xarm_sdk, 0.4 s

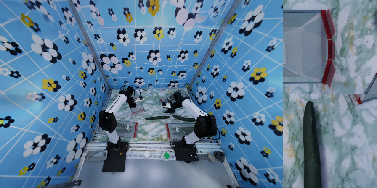R 295 -158 155, 8 65 -76, 100 -3 7, 55. L 337 147 174, 11 -28 -95, -93 -36 0, 31. Camera -135 45 915, 65 3 -76, 1 -100 -4
right.set_servo_cartesian([295.4, -157.6, 155.5, 174.4, -40.5, 91.9])
right.set_gripper_position(487)
left.set_servo_cartesian([337.1, 146.9, 173.7, 180.0, -17.5, -68.8])
left.set_gripper_position(270)

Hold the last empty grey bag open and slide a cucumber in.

right.set_servo_cartesian([275.1, -147.6, 139.8, 178.4, -42.5, 95.0])
right.set_gripper_position(490)
left.set_servo_cartesian([337.0, 146.9, 173.6, 179.9, -17.4, -68.8])
left.set_gripper_position(267)
